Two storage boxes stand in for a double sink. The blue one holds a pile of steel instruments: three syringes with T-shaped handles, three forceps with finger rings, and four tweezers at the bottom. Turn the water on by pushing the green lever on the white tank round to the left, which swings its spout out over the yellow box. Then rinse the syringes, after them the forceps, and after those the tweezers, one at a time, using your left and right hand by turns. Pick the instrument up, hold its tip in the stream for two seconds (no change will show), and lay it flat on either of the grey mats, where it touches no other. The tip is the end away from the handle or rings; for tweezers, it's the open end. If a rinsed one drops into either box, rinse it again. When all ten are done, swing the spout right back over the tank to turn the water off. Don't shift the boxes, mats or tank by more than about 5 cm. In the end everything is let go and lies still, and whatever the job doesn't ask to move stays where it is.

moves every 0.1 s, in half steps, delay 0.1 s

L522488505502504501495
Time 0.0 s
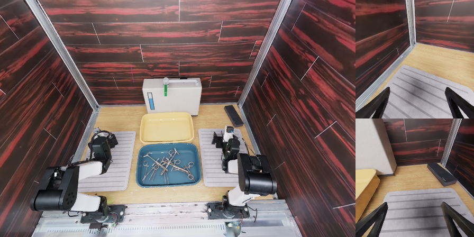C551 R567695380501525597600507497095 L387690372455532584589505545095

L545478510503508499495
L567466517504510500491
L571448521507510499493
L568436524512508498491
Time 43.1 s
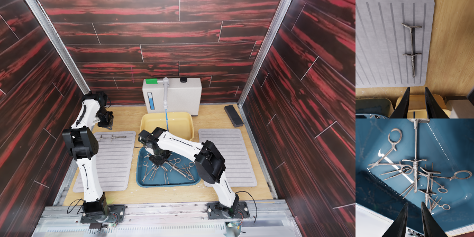C551 R478698334501600497564501577024 L394691390500600504496496600026

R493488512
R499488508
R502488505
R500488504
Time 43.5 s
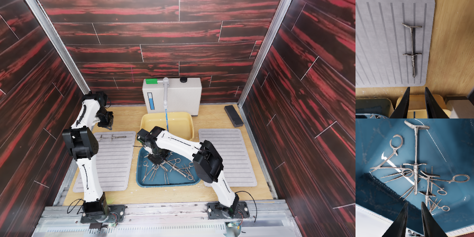C551 R476697335501600498564501577024 L394691390500600504496496600026

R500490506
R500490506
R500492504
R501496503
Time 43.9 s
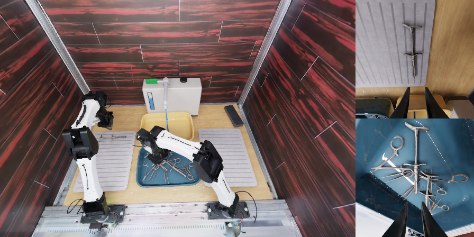C551 R476696336500600498564501577024 L394691389500600504496496600026

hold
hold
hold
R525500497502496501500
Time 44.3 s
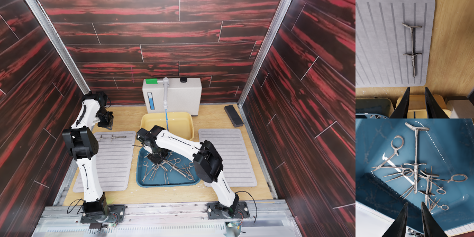C551 R476696336500600498564501577024 L394691389500600504496496600026

R549502492502494501500
R573502487501490503500
R574486490506490507500
R542476498508490512500
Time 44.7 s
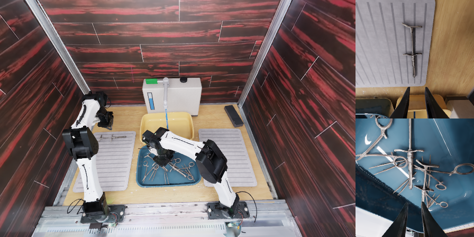C551 R485699334505600494562501578024 L394691389500600504496496600026

R532478496508490512500
R530488495507490509500
R541494491504490506500
R530490495506492507500
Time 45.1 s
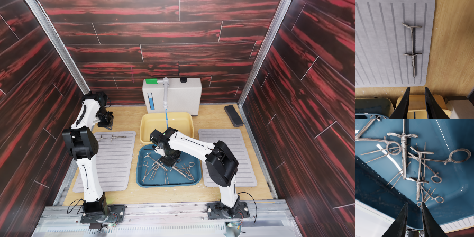C551 R493698333503600496559502581024 L394691389500600504496496600026

R523488497508494508500
R519490497506494507500
R521492496506496507500
R520492498506496507500
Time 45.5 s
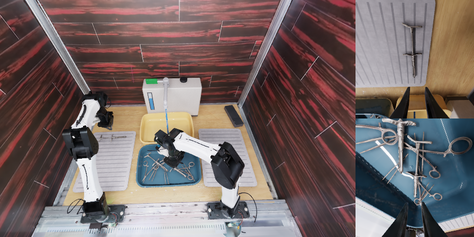C551 R496698332502600496557502582024 L394692389500600504496496600026

R519492497506496507500
R517490496506496507500
R515490495504496506500
R510492496505496504500
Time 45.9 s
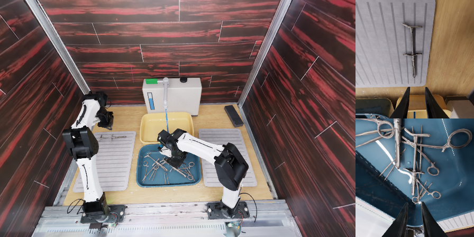C551 R500698332502600496556502583024 L394692389500600503496497600026

R505492498505498504500
R503492497505498504500
R503492497505500504500
R503492497505500504500
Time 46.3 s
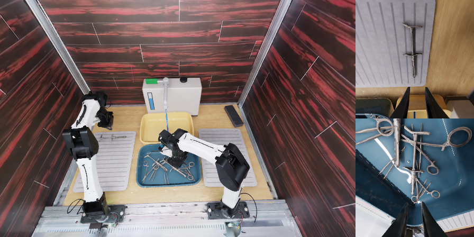C551 R501698332502600496555502584024 L394692389500600503496497600026

R503492497505500504500
R503492499505500504500
R500494500
R499500502
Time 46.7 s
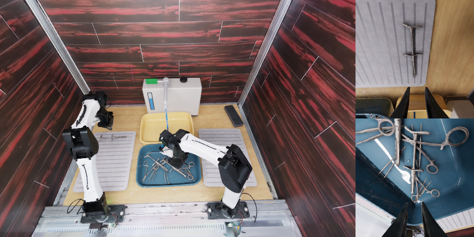C551 R501697331500600498555502584024 L394692389500600503496497600026

hold
hold
hold
hold
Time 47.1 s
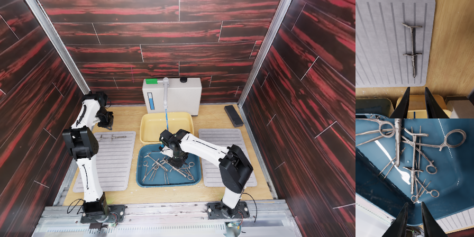C551 R501697332499600499554501584024 L394692389500600503496497600026

R489526500510504491506
R478550501523506481506
R470568505532510475506
R465580507538512472500
R478572517530514480500
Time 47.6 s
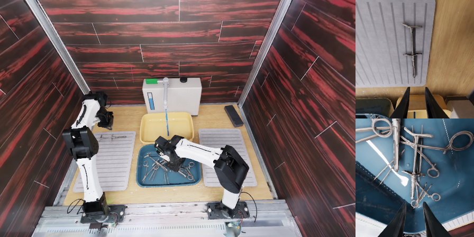C551 R498703330508599508553489584031 L394692389500600503496497600026

R493558523522514490500
R498542525514512497500
R500534520509508499500
R500532515505506498500
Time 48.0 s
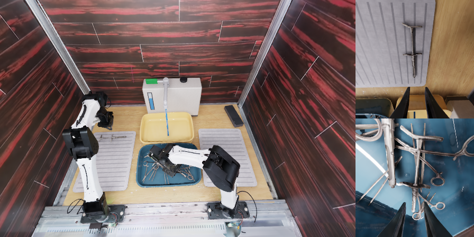C551 R496711331513598518555478581031 L394692389500600503496497600026

R503532512503506497500
R504534510502506496500
R507534509502506496500
R507534509502506496500
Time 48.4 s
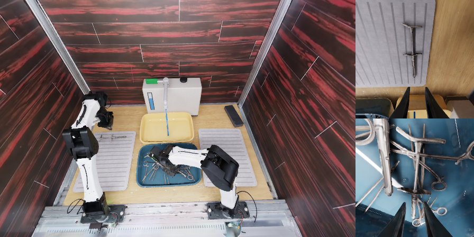C551 R496714332513597519556477580031 L394692389500600503496497600026

R507532509
R505526509
R503520508
R504516506
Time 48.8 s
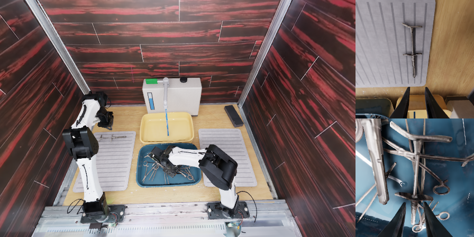C551 R496716333513597519556477579031 L394692389500600503496497600026

R505514504
R507514503500502496500
R507514503500502496500
R506512502
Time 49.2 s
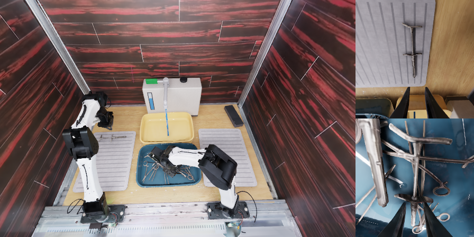C551 R496717334513597520556477579031 L394692389500600503496497600026

R504508502
R502504501499502497469
R502500501500502500469
R500500500500502500487
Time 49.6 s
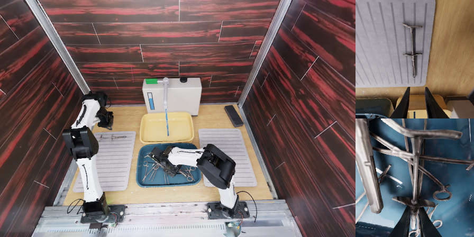C551 R497718334515597520556475579013 L394692389500600503496497600026

R499500497497500501490
R499500497497500501490
R499500497498500499490
hold
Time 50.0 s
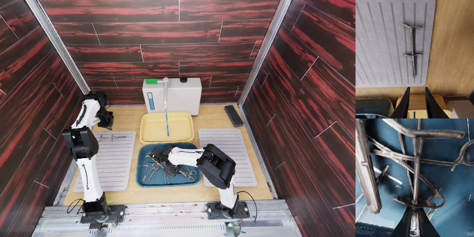C551 R497718334515597520557475578011 L394692389500600503496497600026

hold
R496486494
R495472491
R493448491
R492428492
R490398493
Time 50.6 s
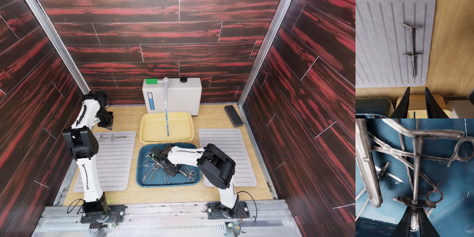C551 R497716334517597518557475578011 L394692389500600503496497600026

R491374490
R493370486502498505490
R499380482
R506420481
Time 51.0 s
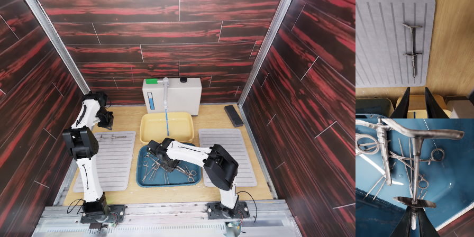C551 R495703335516597519558475578011 L394692389500600503496497600026

R510452482
R506472485
R500474489
R497474492504498506490
